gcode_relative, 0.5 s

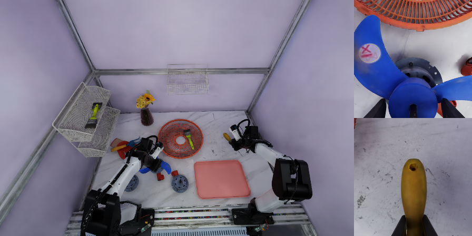R 401 -279 78, 56 27 -78, 42 -91 -1, 20. L 259 213 84, 28 -25 -93, -57 -82 4, 64. Camera -109 88 906, 66 -1 -75, -1 -100 0

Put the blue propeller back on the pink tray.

T1 G91 G1 X0.0 Y0.0 Z0.0 A0.0 B0.0 C0.0 S0.0
T2 G91 G1 X0.3 Y0.4 Z7.9 A0.0 B-0.2 C0.1 S9.4
